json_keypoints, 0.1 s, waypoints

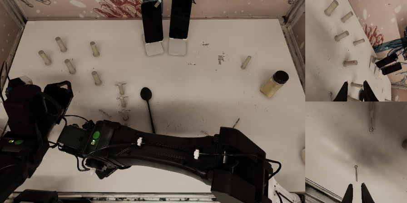R 138 149 50, 8 9 -99, 63 -78 -2, 15. L 325 287 150, 88 -3 -47, 39 -51 77, 24. Camera 9 30 700, 44 1 -90, 1 -100 -1
{"right": {"points": [128.4, 138.5, 168.9, 127.5, 162.9, 50.1, 149.5, 135.4, 49.5]}, "left": {"points": [219.3, 291.3, 206.1, 334.0, 275.9, 167.2, 317.0, 298.3, 133.3]}}

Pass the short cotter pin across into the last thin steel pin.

{"right": {"points": [124.3, 136.4, 162.3, 120.8, 157.3, 42.9, 143.2, 130.7, 42.6]}, "left": {"points": [228.6, 294.3, 228.6, 347.8, 275.5, 210.3, 337.6, 299.9, 173.8]}}
